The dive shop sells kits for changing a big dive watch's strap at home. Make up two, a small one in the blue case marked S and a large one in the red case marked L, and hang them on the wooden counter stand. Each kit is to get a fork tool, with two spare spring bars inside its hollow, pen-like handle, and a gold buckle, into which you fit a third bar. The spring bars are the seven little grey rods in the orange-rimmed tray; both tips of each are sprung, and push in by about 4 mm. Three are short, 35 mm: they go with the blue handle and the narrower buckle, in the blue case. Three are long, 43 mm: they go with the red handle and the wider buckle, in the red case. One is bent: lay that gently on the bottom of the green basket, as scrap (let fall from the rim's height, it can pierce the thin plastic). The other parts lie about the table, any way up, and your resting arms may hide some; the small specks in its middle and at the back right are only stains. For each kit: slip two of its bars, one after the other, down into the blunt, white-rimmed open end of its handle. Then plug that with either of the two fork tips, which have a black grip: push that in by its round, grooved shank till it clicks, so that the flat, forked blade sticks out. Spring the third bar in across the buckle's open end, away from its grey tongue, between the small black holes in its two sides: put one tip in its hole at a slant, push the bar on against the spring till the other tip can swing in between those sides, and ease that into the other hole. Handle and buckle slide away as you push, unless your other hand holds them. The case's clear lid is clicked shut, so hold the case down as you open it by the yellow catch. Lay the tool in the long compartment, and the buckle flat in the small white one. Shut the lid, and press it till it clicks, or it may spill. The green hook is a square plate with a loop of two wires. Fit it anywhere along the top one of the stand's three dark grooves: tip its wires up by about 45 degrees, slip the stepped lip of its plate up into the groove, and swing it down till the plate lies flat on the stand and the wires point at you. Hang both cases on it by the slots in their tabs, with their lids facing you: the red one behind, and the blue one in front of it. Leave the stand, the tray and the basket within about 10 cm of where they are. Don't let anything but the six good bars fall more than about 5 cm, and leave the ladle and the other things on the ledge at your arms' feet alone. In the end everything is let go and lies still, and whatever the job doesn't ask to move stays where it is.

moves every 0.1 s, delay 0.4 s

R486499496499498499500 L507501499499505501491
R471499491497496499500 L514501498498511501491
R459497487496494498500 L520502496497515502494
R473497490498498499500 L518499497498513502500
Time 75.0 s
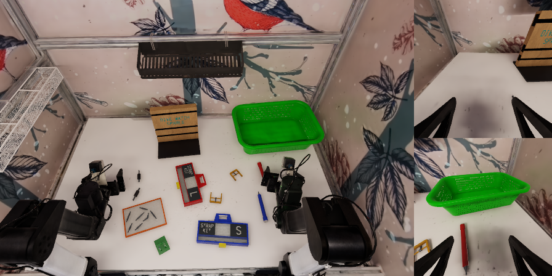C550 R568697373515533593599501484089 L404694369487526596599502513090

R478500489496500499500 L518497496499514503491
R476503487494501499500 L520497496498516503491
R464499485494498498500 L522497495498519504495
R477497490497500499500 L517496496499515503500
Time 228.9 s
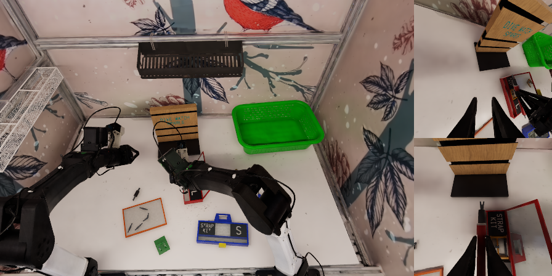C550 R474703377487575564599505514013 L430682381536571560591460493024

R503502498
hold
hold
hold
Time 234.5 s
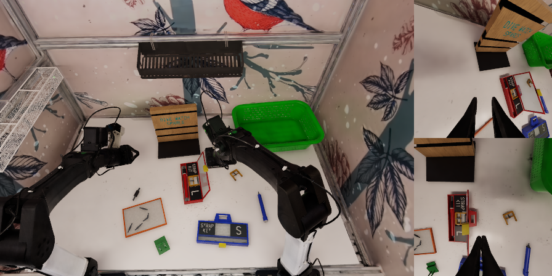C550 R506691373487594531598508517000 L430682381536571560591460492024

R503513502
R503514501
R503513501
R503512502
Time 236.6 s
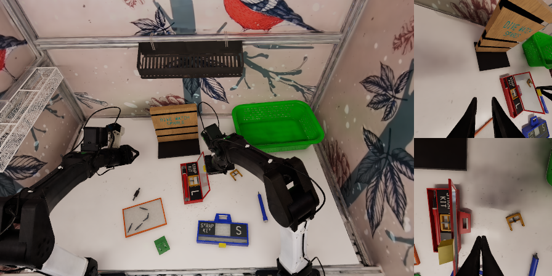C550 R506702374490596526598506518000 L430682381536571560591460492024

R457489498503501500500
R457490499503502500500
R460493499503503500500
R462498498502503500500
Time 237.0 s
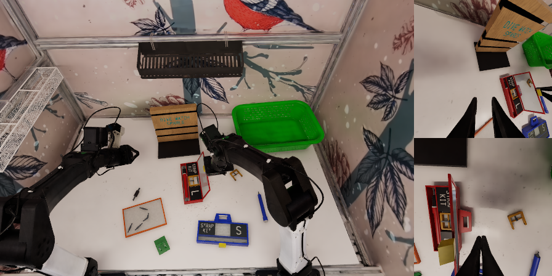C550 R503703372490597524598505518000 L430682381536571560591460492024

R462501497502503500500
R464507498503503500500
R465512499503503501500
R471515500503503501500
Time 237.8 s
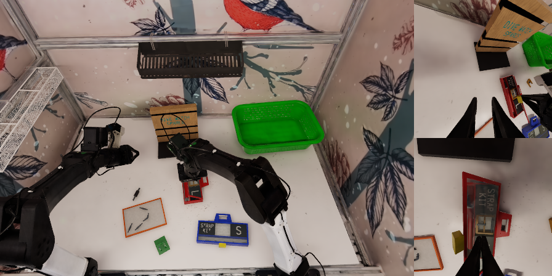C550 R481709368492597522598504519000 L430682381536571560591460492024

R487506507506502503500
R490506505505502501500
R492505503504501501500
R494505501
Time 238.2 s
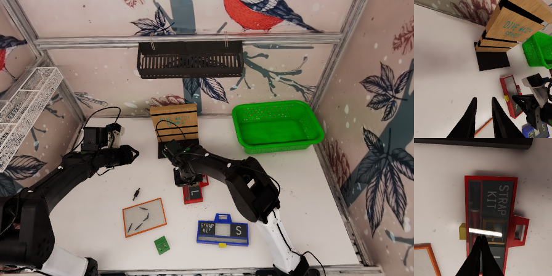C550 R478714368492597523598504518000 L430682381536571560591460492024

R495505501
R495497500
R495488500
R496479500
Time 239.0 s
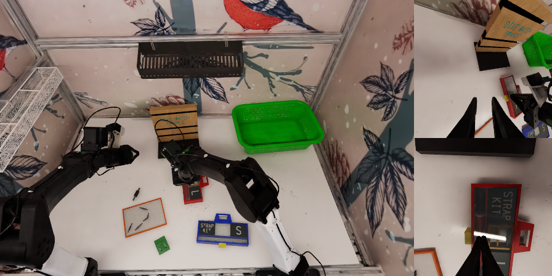C550 R476714369491596526598505517000 L430682381536571560591460492024

R497483501
R496483502503501501500
R495482503503501501500
R495483503503501502500
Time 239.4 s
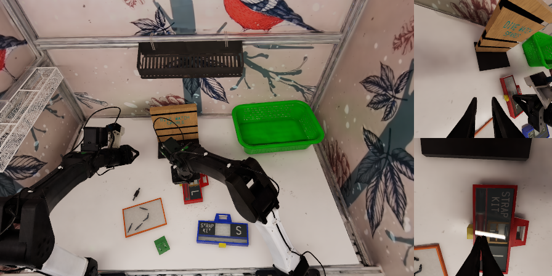C550 R476711369492597525598504517000 L430682381536571560591460492024

R497487503503501502500
R500493501
R500493501
R500494500
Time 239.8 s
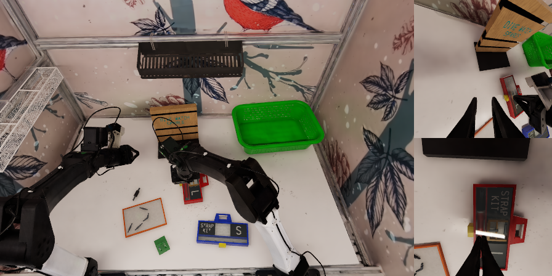C550 R475709369491596526598504517000 L430682381536571560591460492024

R500497500
hold
R501502499
R501503499
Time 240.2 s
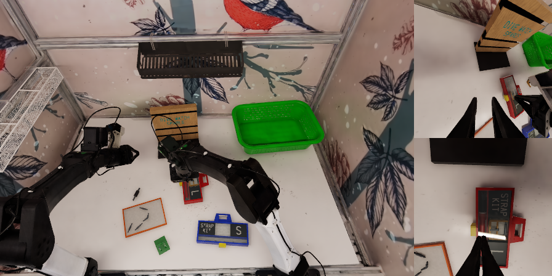C550 R475707370491596527599505516000 L430682381536571560591460492024

R501503499
R500503499
hold
hold
hold
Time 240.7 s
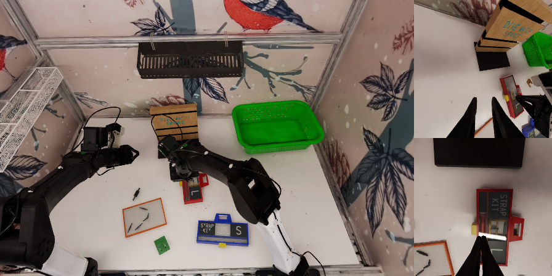C550 R475706370491596528599505516000 L430682381536571560591460492024

R506496493501492503514 L506501494501500501500
R512491486502485506513 L512502489502499502500
R519486479504479509524 L517504484502499502506
R517478482507476513514 L519501481504498503506
R517478484508475515522 L518495483506497503507
R518482484509475515515 L517493484507495503505
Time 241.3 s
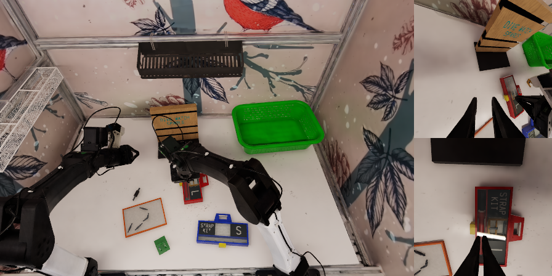C550 R478708366490596526598504521013 L430683380536572560592460493024

R508488491507480511508 L511493490506495502500
R508490488507480511514 L510495490506495502505
R510490486508479511514 L510496489506494502500
R512493484506482509508 L510496489505495501500
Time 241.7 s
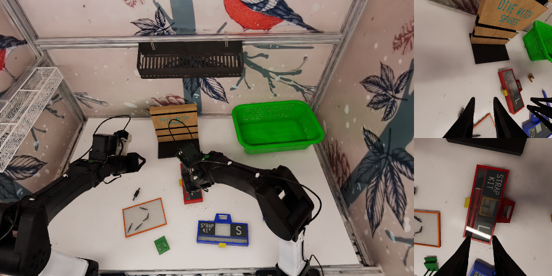C550 R487702357475593527590513541040 L437686373534572560593464491031

R515489484507482510514 L513495487505495501500
R514488484508481512514 L513494487506494502500
R515493483507482510508 L513495486506495502500
R517493481508481510515 L514496483506495502507
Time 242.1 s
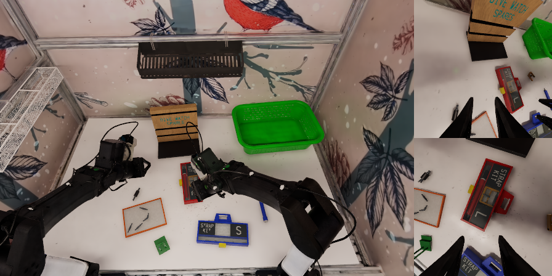C550 R495700350464589527581516556054 L442686368532572561594466491034

R516492479509479510514 L514496483507493502507
R515494480508481509508 L513496484506494502500
R516494478508480509508 L516496481507493502500
R517495476509478509508 L518495479507492502500
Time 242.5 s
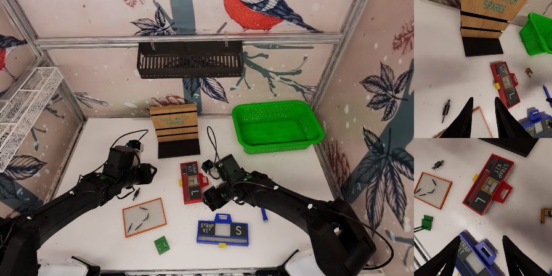C550 R502697344453584528572518568073 L448686364530571563595469490037

R516498477507481508500 L516496479507492502500
R514499475507481508500 L517496479507491502506
R512500475506480507500 L515498479508490503506
R515502472506480507500 L519499474508490504500
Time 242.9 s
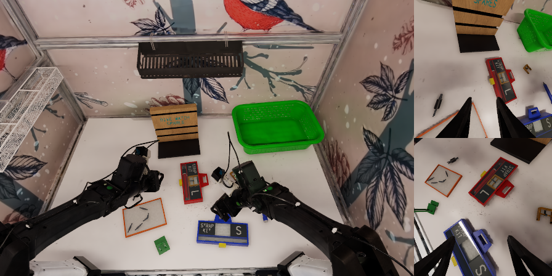C550 R510695337443578528560516579088 L456687356528570566596473489040

R509501478503483506500 L510501481506490503500
R507502476504482506500 L508504482505489504500
R508503475504482506500 L509506481505488505500
R512505472505481507500 L517505475506490506500
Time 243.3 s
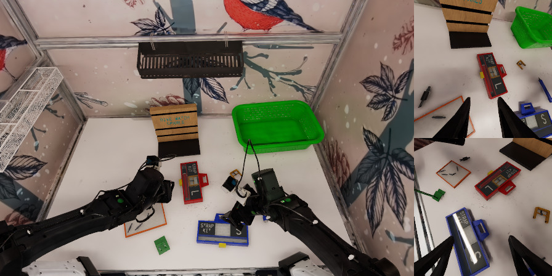C550 R517695332436572527549510587088 L466686348526567570596476487044

R508503477503484506500 L513499483506491504500
R504503476504483507500 L512495486507489503500
R504504476504482508500 L514496484508489503500
R507506474505481508500 L520499478509490505500
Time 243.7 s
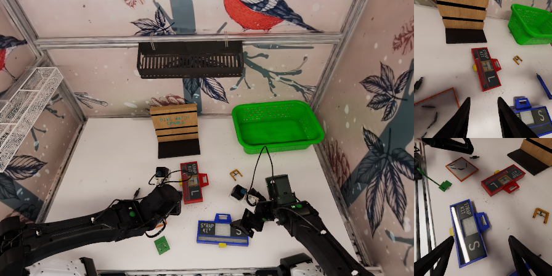C550 R522695327432569525538504592088 L473689339521567572598481489044

R504503478504485508500 L512500482507492504500
R500504478504484508500 L509500484508491504500
R499505478505484509500 L511500483508490505500
R500506480505483509500 L519502479509491506500
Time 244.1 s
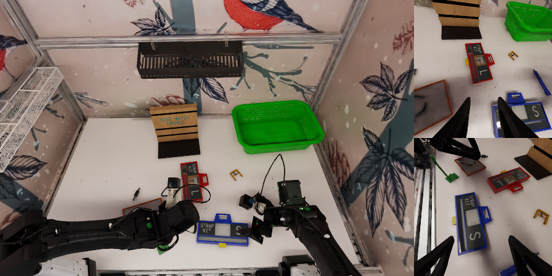C550 R527697324429566523527496596088 L483690332517564575598484491044

R498504483503487509500 L512502483508493505500
R495504486502490509500 L507503485509492506500
R493506488500494508500 L508504485510492507500
R494509491498497508500 L518506480510492507500
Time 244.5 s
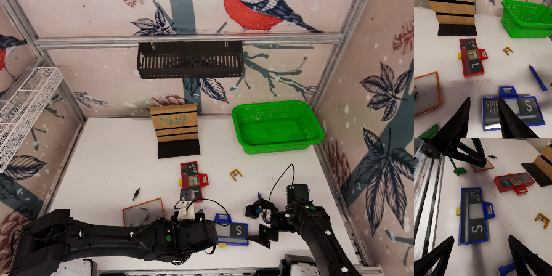C550 R530700320426564518515489598088 L492692325513562577599487493044

R494506494497499508500 L510504483509494507500
R495501497497500508500 L505504486510494507500
R495497498497500508500 L502502491510494507500
R494495497497501508500 L505504491510495507500
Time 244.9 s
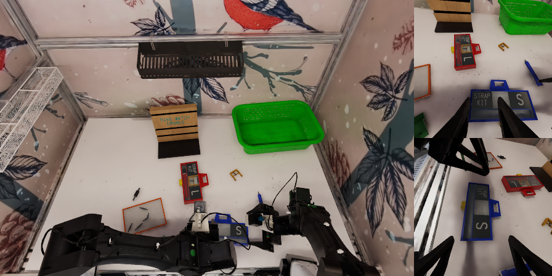C550 R530704317424563514506485599088 L500696318508560579599491497044

R494494496496501508500 L504504490510497507500
R494494495496501508500 L500501492509497508500
R494495495496501507500 L496498496509498507500
R495496495496500505500 L494498501508498506500
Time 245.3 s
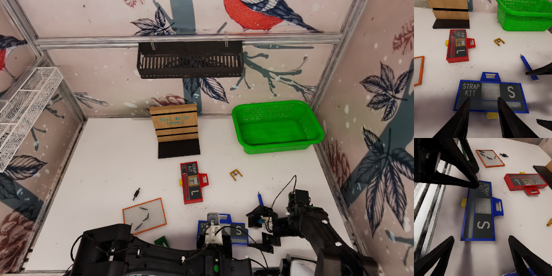C550 R530706317424563513505485599088 L507699313504558581600492500044

R497498496497500504500 L490500504508499506500
R498499497 L491502505508499506500
L492503506508500506500
L492504507508500505500
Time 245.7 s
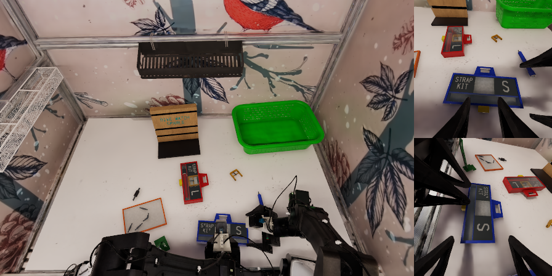C550 R529705317421559513507488599088 L510702310502557582600494502044

L493504508507500505500
L491503507507500505500
L489503506507500507500
L488502506507500508500
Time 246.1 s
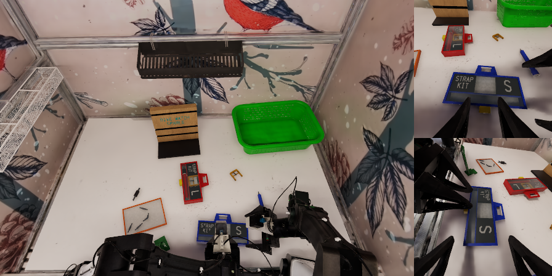C550 R529704316419558512507490599088 L510703310501557582600494502044

L487501506507500508500
L487500506507500508500
L487500506507500508500
L487500505507500508500
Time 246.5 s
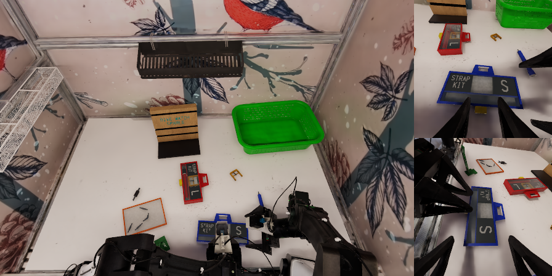C550 R529704316419558512507490599088 L511704310503557582600492502044

L489500504505500507500
L493499502503500504500
L497498501
hold
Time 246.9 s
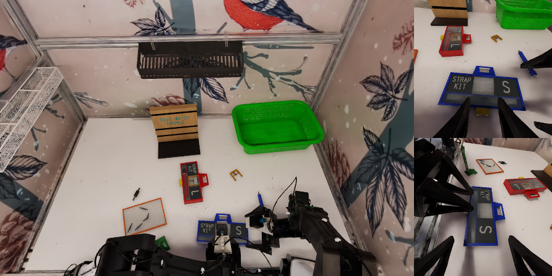C550 R529704316419558512507490599088 L510704311501554584600495502044

hold
hold
hold
R502510501499500499500
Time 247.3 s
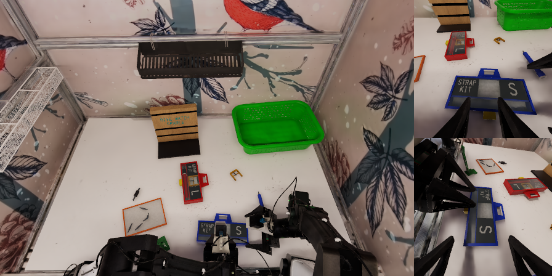C550 R529704316419558512507490599088 L508704312499551586600499502044

R503517502
R503520502
R503519504
R503516506502500498500
R503514507504500497500
R503511505503500498500
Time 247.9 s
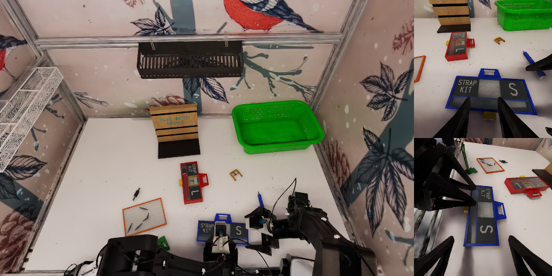C550 R529708315419557510507493600088 L508704312499551586600500502044

R503510504502500498500
R503510504
R503511503
R502512503
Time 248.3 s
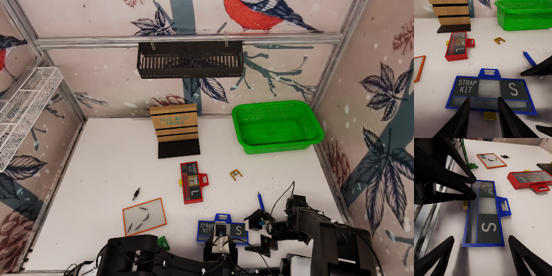C550 R529712315419558510507492599088 L508704312499551586600500502044

R502509503
R502506503
R502504503
R502503502
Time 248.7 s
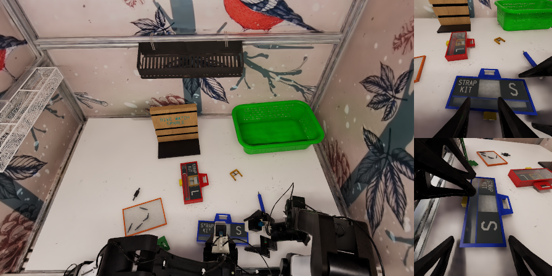C550 R529715316419557510507493599088 L508704312499551586600500502044

R502503501
R502503500
R501502500
hold
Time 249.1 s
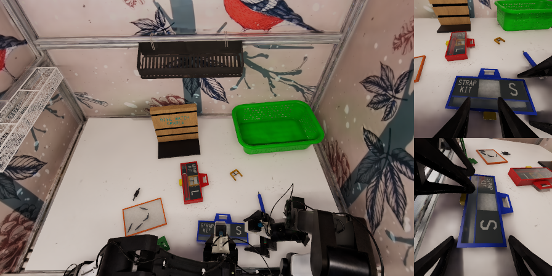C550 R529716316419558511507491599088 L508704312499551586600499502044

hold
hold
hold
R500500500500500500495
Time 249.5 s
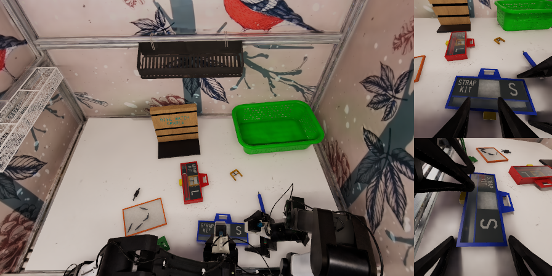C550 R529716316420559511507491599088 L508704312499551586600499502044

R500500500500500500495
R500500500500500500490
R500500500500500500490
R500500500500500500490
R500500500500500500490
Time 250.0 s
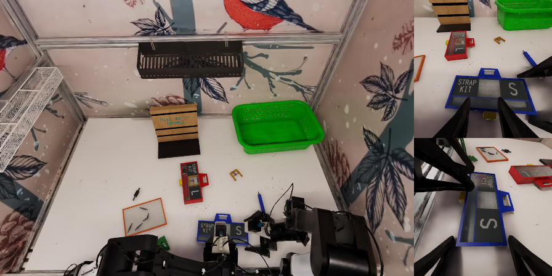C550 R529716316420559511507491599084 L508704312499551586600499502044

R500499500500500500490
R500500499500500500495
R500500499500500500495
R499495510500499500495
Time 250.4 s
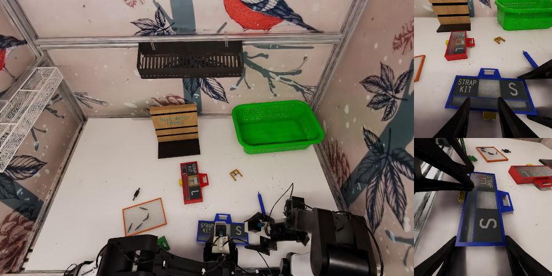C550 R529716317420559511507491599074 L508704312499551586600499502044

R498491521501499500505
R497491528501498500500
R495492531
R493495528501498502500
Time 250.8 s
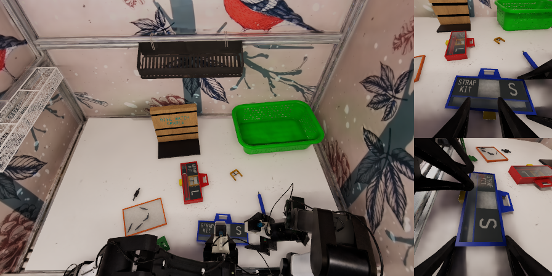C550 R529716317420559511507491599074 L508704312499551586600499502044

R492496526501498502500
R494495522502498502500
R495495521503499502500
R495496519502499502500
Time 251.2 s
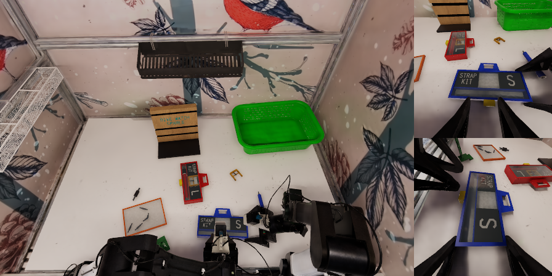C550 R529716323421561509504491600074 L508704312499551586600499502044

R494497518502499503500
R495496515502499503500
R496497509502500502500
R497498504
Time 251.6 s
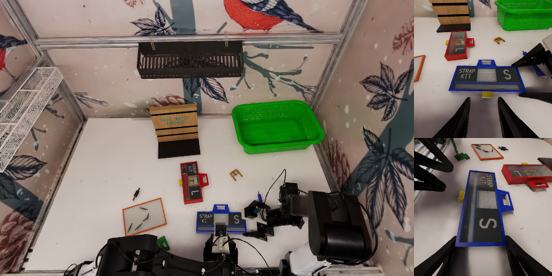C550 R528716327421561507502492600074 L508704312499551586600499502044

R497500501
R497500500501499502500
R497500501
R497500501
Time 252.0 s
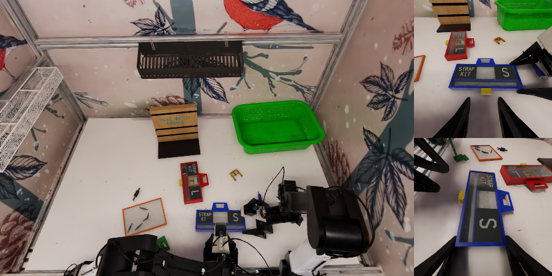C550 R528716328420560506502492600074 L508704312499551586600499502044

R498499501
R498499501
R497499501
R498499501
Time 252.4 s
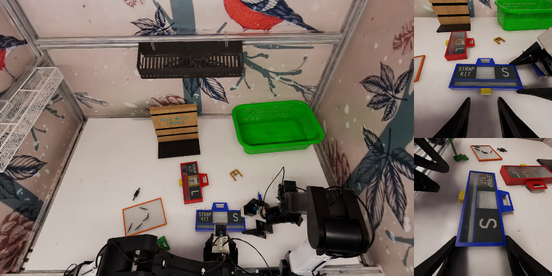C550 R528716329420560507502491600074 L508704312499551586600499502044

R498499501
R498499501
hold
hold
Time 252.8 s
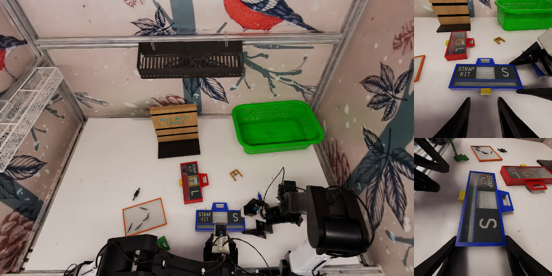C550 R527716329420559506501491600074 L508704312499551586600499502044

L502512502497501500500
L503521504494501500500
L504526505492501501500
L505526508494501501500
L505525508496501501500
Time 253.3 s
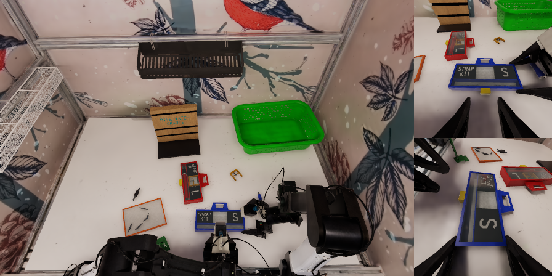C550 R527716329419559506501491600074 L508704312499552586600498502044

L502524506497502503500
L501524505498502504500
L500524505499502504500
L500525505500501504500
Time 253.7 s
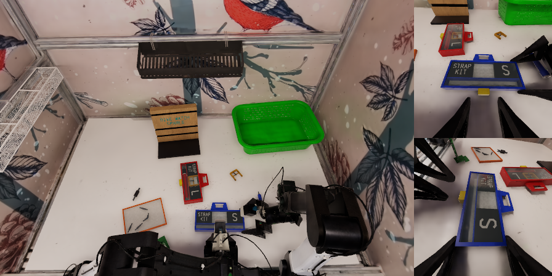C550 R527716329419559506501491600074 L509709314500556583600496502044

L499525505500501505500
L499519506502501505500
L498513506504500505500
L498511506504500505500
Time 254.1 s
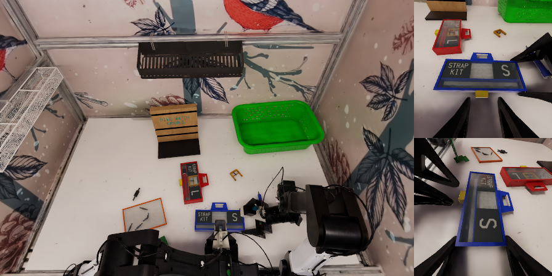C550 R527716329419559506501491600074 L510711315502557582600494502044

L497510505504500505500
L498510505503500504500
L498510505503500504500
L498510505503500505500
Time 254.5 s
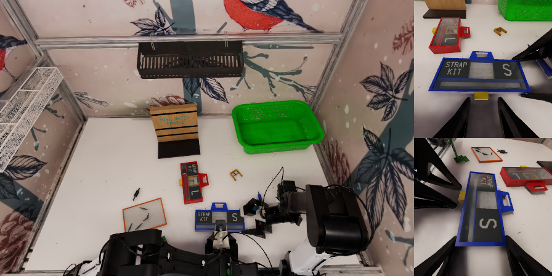C550 R527716329419559506501491600074 L510712316502557582600495501044

L497510505503500505500
L498509504503500504500
L500504503502500502500
L502500502
L502498501
L502499500
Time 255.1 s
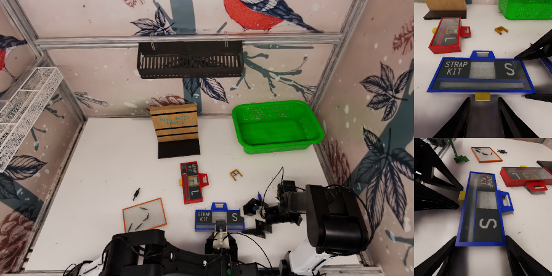C550 R527716329419559506501491600074 L509715317500556583600498502044

L502499500
L502499500
hold
hold
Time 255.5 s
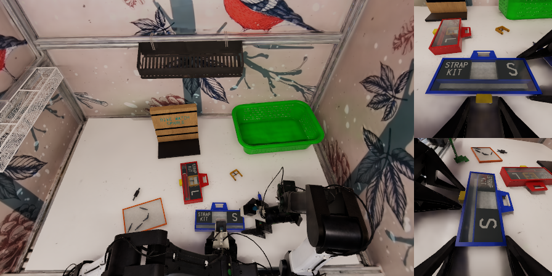C550 R527716329419559506501491600074 L509715317499555584600499501044

hold
hold
hold
L500501499500500500495
L500501499500500500495
